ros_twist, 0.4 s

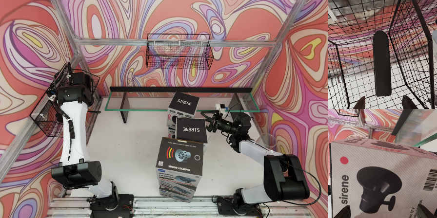R 349 -129 250, 43 90 0, 14 -6 -99, 72. L 268 465 348, 21 66 -72, 96 -26 5, 39. Camera -155 54 881, 66 2 -75, 3 -100 0

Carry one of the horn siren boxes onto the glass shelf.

right_twist: {linear: {x: 0.000, y: 0.000, z: 0.000}, angular: {x: 0.00, y: 0.00, z: 0.00}}
right_gripper: {position: 0.071}
left_twist: {linear: {x: 0.061, y: -0.186, z: 0.009}, angular: {x: -0.53, y: -0.46, z: -0.60}}
left_gripper: {position: 0.040}
